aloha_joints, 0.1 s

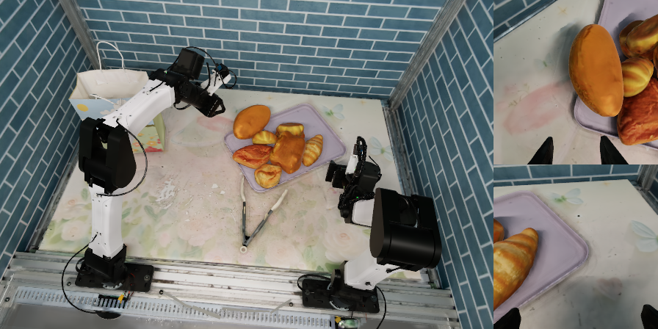R joints -7 91 22 43 -3 -1, 383 -344 72, 89 -6 -45, -7 -100 1, 93. L joints -19 122 112 -43 17 16, 503 80 171, 43 -45 -78, -67 -74 6, 39. Camera -154 -47 884, 53 2 -85, 8 -100 2
[-0.325, 2.137, 1.951, -0.759, 0.295, 0.282, 0.42, -0.125, 1.583, 0.383, 0.750, -0.048, -0.024, 1.00]

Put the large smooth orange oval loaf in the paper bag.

[-0.296, 2.272, 2.067, -0.808, 0.460, 0.192, 0.86, -0.125, 1.583, 0.383, 0.750, -0.048, -0.024, 1.00]
